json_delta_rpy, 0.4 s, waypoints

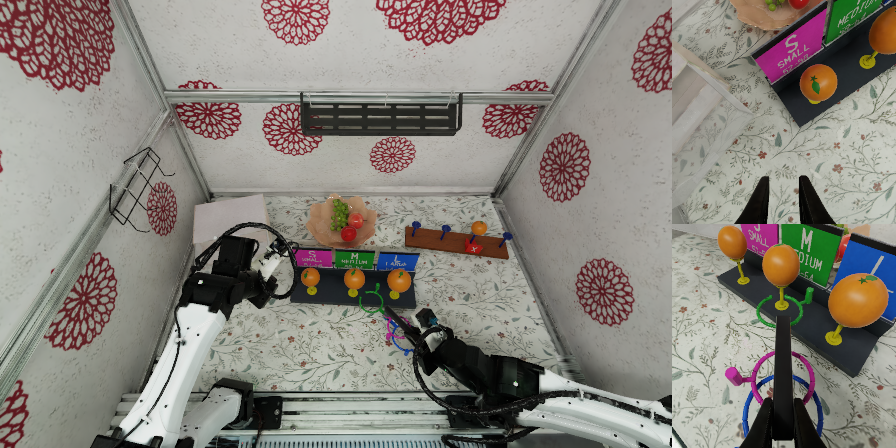R 152 -117 131, 67 52 -53, 61 -79 -1, 14. L 253 239 216, 52 -21 -83, -59 -79 -17, 21. Camera -115 75 894, 63 -1 -78, 0 -100 0

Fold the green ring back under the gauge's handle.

{"right": {"position": {"x": -22.5, "y": 15.4, "z": 11.8}, "rotation": {"roll": -13.0, "pitch": -2.0, "yaw": 28.8}, "grip": 0.00}, "left": {"position": {"x": -29.7, "y": -47.7, "z": -1.8}, "rotation": {"roll": 11.8, "pitch": 3.8, "yaw": -29.7}, "grip": 0.23}}
